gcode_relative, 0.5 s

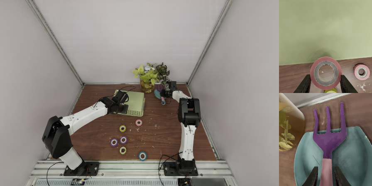R 586 -275 31, 60 26 -76, -1 -94 -33, 28. L 361 70 128, 47 -11 -88, -24 -97 -1, 50. Camera -53 -65 796, 65 1 -76, 0 -100 -1

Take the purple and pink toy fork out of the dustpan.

T1 G91 G1 X0.0 Y0.0 Z0.0 A0.0 B0.0 C0.0 S28.2
T2 G91 G1 X17.7 Y-3.4 Z-7.9 A-0.1 B-0.1 C0.0 S8.6
